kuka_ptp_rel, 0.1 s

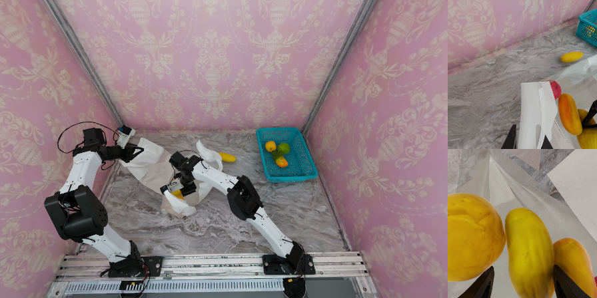R joints 52 144 131 -60 -12 -69, 315 156 50, 1 37 -93, 84 50 21, 63. L joints 21 99 85 -42 48 40, 435 335 220, 62 -56 -55, -61 -78 12, 17. Camera -110 -45 880, 63 -1 -77, -1 -100 0

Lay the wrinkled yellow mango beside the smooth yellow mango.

R: PTP_REL {A1 0.12, A2 0.50, A3 -0.05, A4 0.58, A5 0.04, A6 0.13}
L: PTP_REL {A1 0.00, A2 -0.02, A3 0.01, A4 -0.06, A5 -0.08, A6 -0.01}
L: GRIP(12.4)
